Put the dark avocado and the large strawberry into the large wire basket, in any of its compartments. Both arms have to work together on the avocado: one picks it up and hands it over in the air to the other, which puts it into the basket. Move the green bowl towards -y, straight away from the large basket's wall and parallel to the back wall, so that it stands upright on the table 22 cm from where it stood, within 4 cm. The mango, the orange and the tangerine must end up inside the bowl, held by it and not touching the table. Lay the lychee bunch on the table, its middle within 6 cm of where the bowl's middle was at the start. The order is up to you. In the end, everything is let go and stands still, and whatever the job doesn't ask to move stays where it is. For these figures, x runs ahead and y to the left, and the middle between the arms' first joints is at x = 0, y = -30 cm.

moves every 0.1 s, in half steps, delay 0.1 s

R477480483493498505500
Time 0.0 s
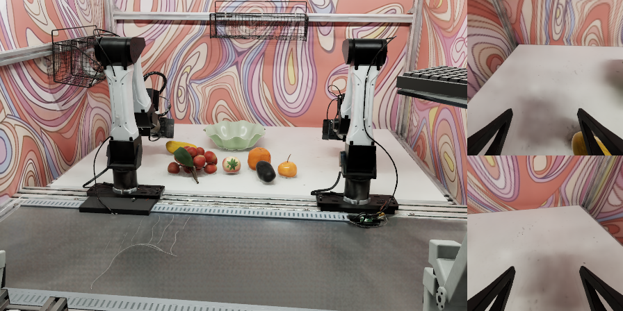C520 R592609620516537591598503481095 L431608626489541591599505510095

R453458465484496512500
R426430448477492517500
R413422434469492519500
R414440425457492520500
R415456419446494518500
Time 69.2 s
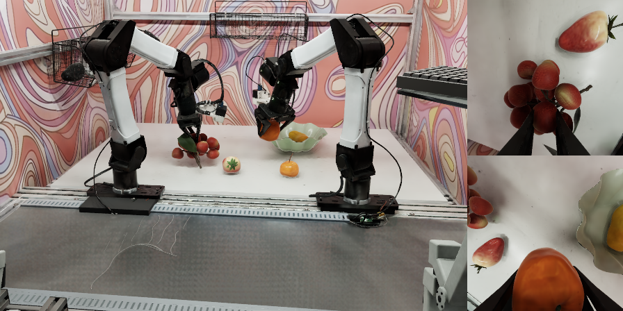C520 R528599595477591535586502551069 L471603592520595524499524403027

R537466545486556513490 L544476598514520492490
R536470547486556513490 L545476596513522493490
R537472548486556513490 L546478594512524495490
R538480551486556513490 L547480592510524494490
R538486551486556513490 L546482590507524495490
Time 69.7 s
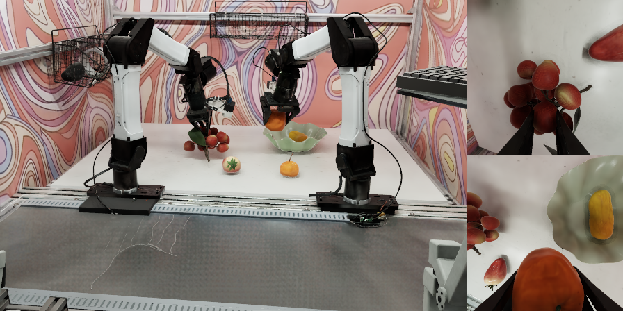C520 R533595606482592535597512520069 L479603609523594524488527404027

R539494549484554512490 L545482584504526497490
R537498548484554512490 L545484580500526500490
R537504548483554511490 L544486573497526501490
R536510547483554511490 L541490566493528501490
R535516544484552509490 L540492561490528501490
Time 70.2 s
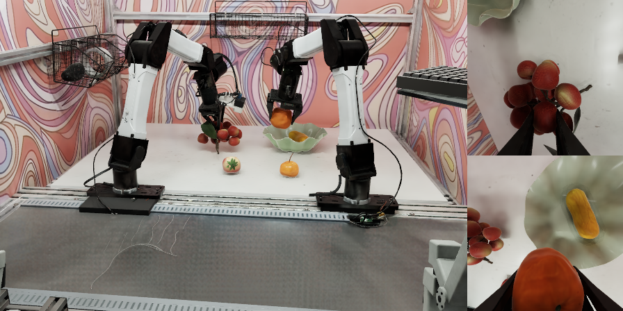C520 R539597617487594531598518487069 L489602625526594521475528407027

R535522540482550508490 L540494561487528502490
R531532535484546507490 L532512545487524502490
R527536529486538504490 L520526525487520502490
R523528520491530504490 L504530505487514502490
R517522514495520502490 L500520500493510501490
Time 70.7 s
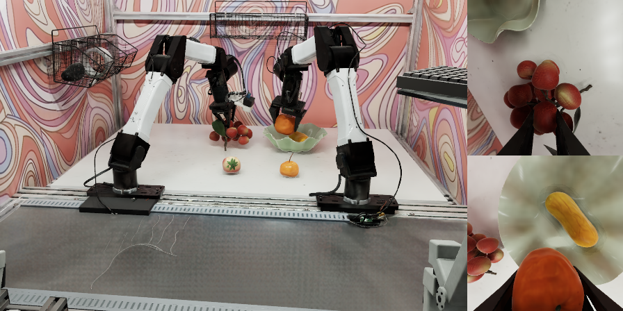C520 R543606624491597524591517462069 L495607635525596512462521410027

R514516512499514502490 L501508503496506498490
R511514513501510503490 L502502505
R509518512503508504490 L502506505
R511520509501508503490 L502508505
R511522504500506500490 L502508505
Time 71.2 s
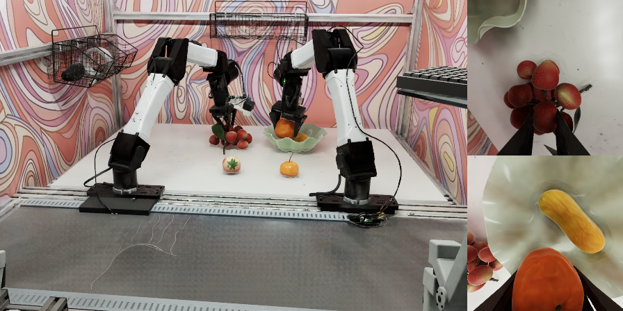C520 R543610625491597524589518458069 L495608635524596511461520410027

R511520506 L502508505
R511520506 L501508503
R511520506 L501508503
R511514506 L501506503
R511508506 L499504502
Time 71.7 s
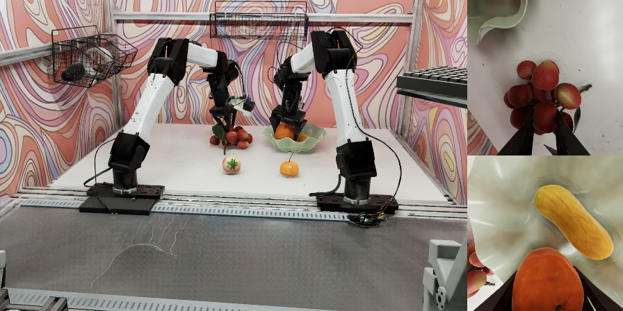C520 R543613625491597524589518458069 L496609635526596510460520410027

R511502504500504500514 L499502502501500498532
R511502501500504500509 L499502502500500500532
R511502501500504500508 L500500500500500500527
R507502499
hold
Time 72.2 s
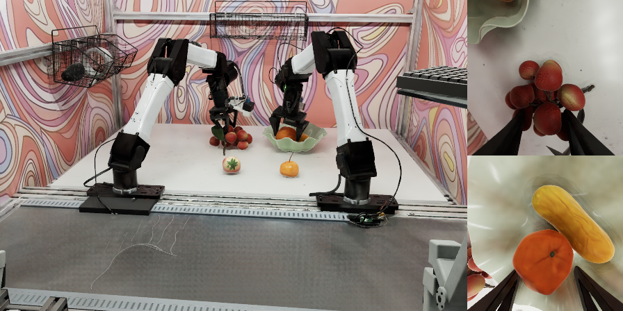C520 R544613626491597524588519456078 L496609636527596511460521411058

hold
hold
hold
hold
hold
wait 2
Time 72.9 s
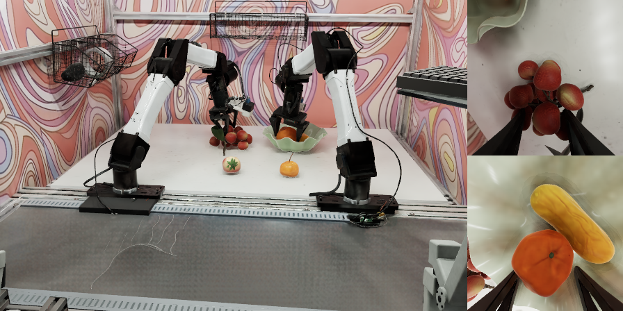C520 R544614626491597524588519456078 L495609636526596510460520411058

hold
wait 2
R501466494 L499464502
R505432487 L496432500
R505406466498498499500 L495412481502504501500
R502380451500496500500 L489412457501508503500
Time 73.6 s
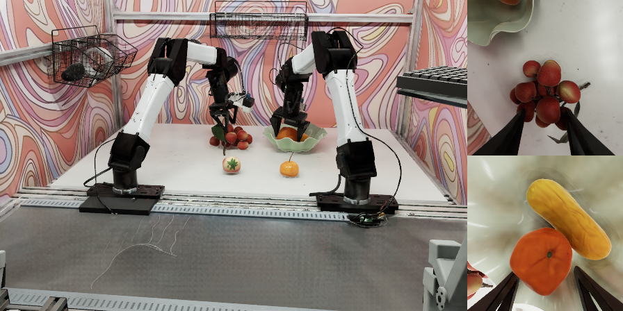C520 R545611623492597521588517455078 L496602637527596511460522411058

R497396435498494499500 L486444426499514506505
R493428421494492499500 L490452415504518505505
R491466413490490497500 L495462410509522505506
R487492404485488494500 L504472418512524502500
R486496405485488494500 L506482430515524502505
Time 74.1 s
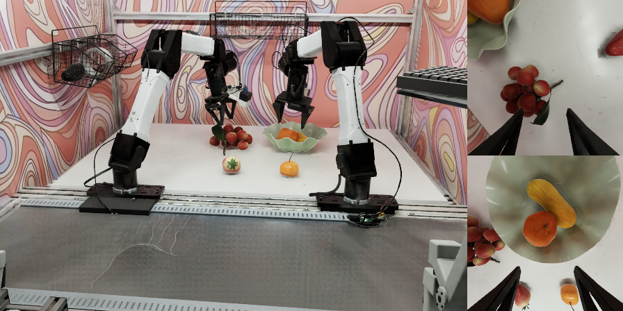C520 R546599611492598518589515458078 L493598620524597504451515414065

R487490413489488496500 L502486435515524502500
R488486414490488497500 L504486436517524502505
R491486413491486495500 L504484436517526502500
R489486412491486495505 L503486433517526502505
R490488410489484494505 L501488432515526502500
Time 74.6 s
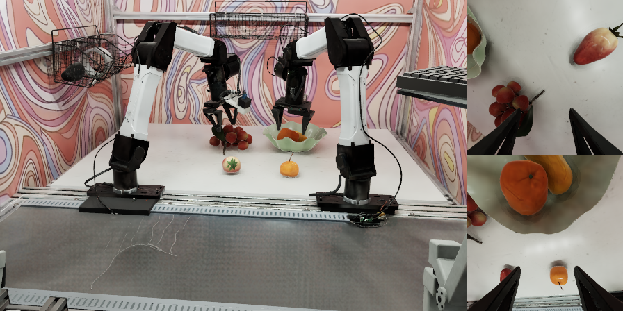C520 R544599595494599511593510464080 L494599605521598502437515424072

R492490411489484494500 L498490433515526502505
R494492412488484493500 L500490434515528502500
R495494410488482493500 L501492432515530502505
R495494410488482493500 L499492431514530503500
R496500409489480491500 L498494430514530503505
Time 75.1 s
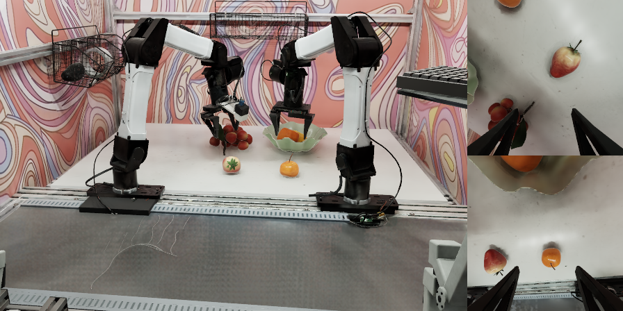C520 R542599579495600505596506474082 L494599589520598501424516437079

R497504414489480491500 L497496435514530503500
R500504438490486492500 L495496456513522501500
R502514463494492494500 L497500464512520500500
R503520479496496495500 L499504470512518500500
R502526483 L497506469511518501500
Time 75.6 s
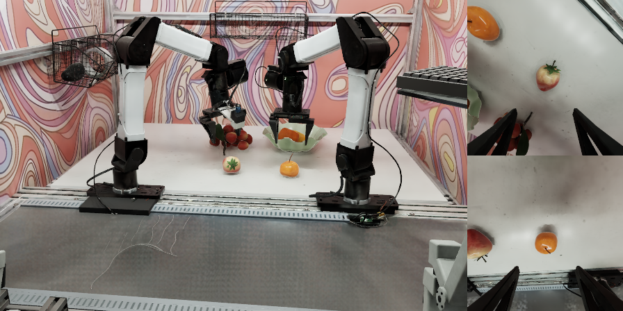C520 R542602569499600499598501481082 L494600578518598500415516450082

R499518490 L499504472509516500500
R496510495 L499504486510510499500
R495502497 L500508496510506499500
R495498497 L500510500508504498500
R496498495 L502512501508502498500
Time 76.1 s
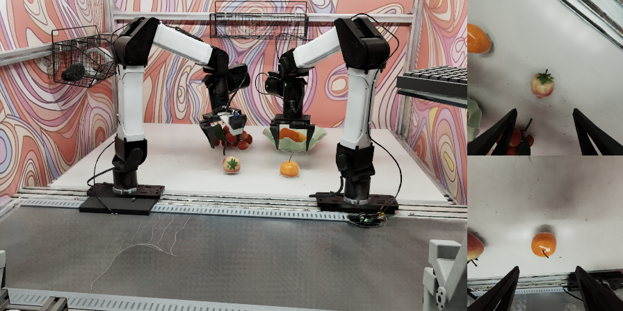C520 R542605568499600499598501481082 L495603574517599500412515455082

R497498494 L500514500508502498500
R498498495 L501516498508502498500
R500498496 L500512500507502499500
R502498496 L502504501507502499500
R502498496 L499502502507502499500
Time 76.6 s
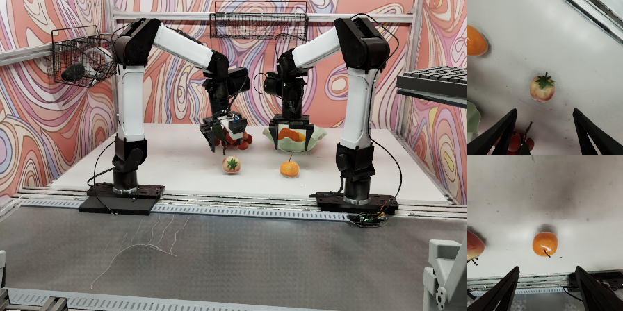C520 R541605568499600500598501483082 L495605574518598500412516456082

R502498496 L497502501507502499500
R502498496 L497502501507502499500
R502498496 L496502500506502501500
hold
L499494502
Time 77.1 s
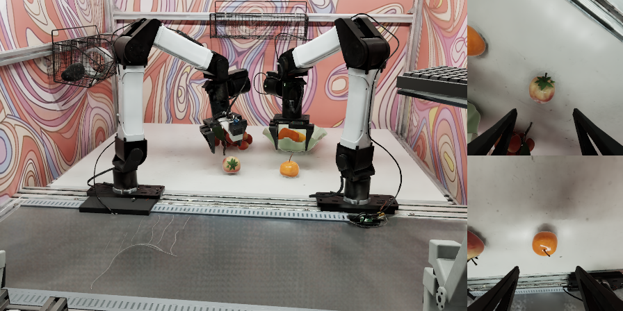C520 R541604567499600499598501483082 L495606574517599502411516457082

L499494502
L500496500
hold
hold
hold
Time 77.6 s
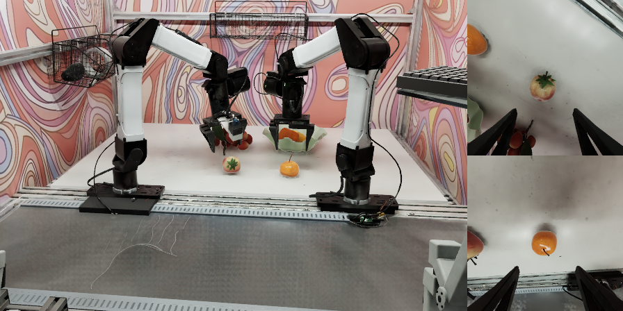C520 R541604567499600499598500483082 L495605574518598503411518457082

hold
R497530501 L504514497507502499500
R497560501500498500500 L508526498516504500500
R496558503 L508524498516502500500
R491562509 L517530507522502498500
R486560517504498505500 L522532514523498495500
R488564514504498505500 L522538514525498496500
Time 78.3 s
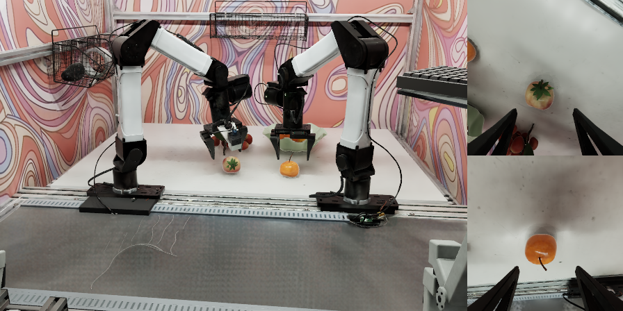C520 R542614565501600498599499483082 L495611571516598511409519464082

R488548514 L519526515519496495500
R487534516504498505500 L521522521515494494500
R487526516504498505500 L518524521510492494500
R491528511 L514528517506494497500
R494528506 L510532510503494499500
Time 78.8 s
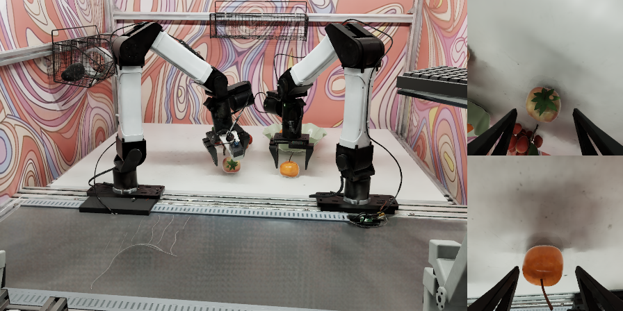C520 R542620566499600499599500483082 L497616573519596520409525467082

R494524506 L510532510
R494518506 L510524508
R494516506 L508524507
R495514504 L505526507
R496514503 L505530507
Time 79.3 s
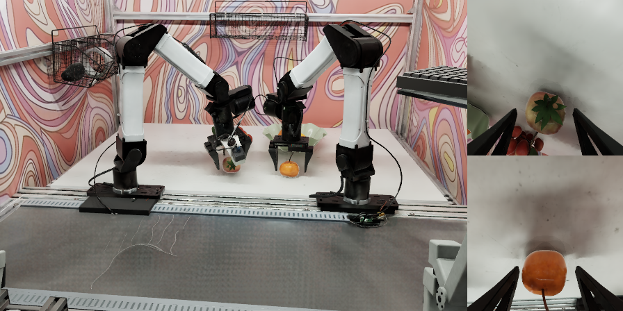C520 R541621567499600500599501483082 L499618574520596521409526467082

R497512501 L503528506
R499512502 L503520506
R497510501 L502514505
R497506501 L500514504
L500514504
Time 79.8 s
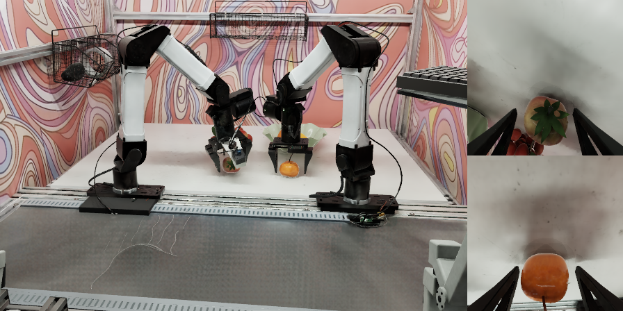C520 R541623567499600500599501483082 L499620574520596521409526467082

L500514504
L498512504
L499506502
hold
hold
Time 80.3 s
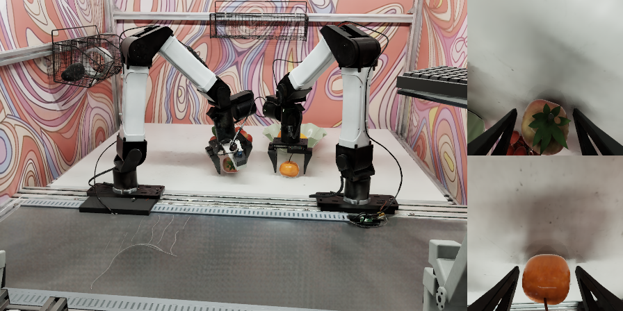C520 R541623567499600500599501484082 L499622574519596521409525466082

hold
hold
R503500499500500500460 L500500500502500501460
R503500499500500500460 L500500500502500501460
R502500501500500500460 L500500500500500500460
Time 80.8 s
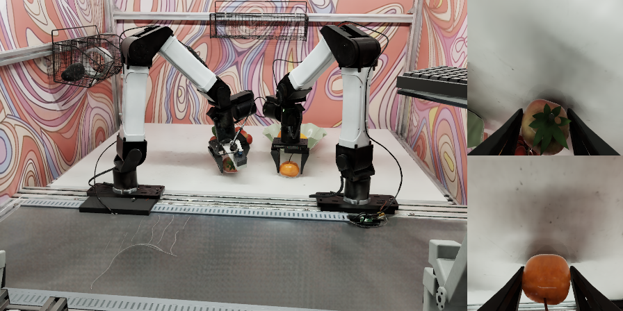C520 R541623567499600499599501484050 L499622574518596521410525465054

R500500500500500500460 L500500500500500500460
R500500500500500500460 L500500500500500500460
R500500500500500500460 L501500498500502500460
R499468518500502500490 L485472515500494500490
R498436533500506500490 L473442528500486500490
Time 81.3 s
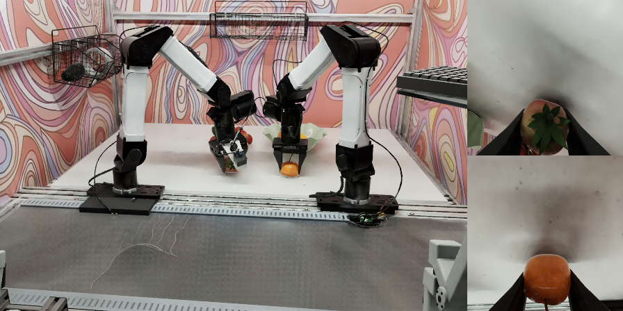C520 R541623567499600499599501484050 L499622574518596521410525465053

R497418555505500503490 L456438530498478495490
R500418566509494505490 L450436529502474488490
R509430562508486502490 L444448522502472485490
R510452540503488499490 L455470507499480490490
R506454547504484500490 L452484503497478489490
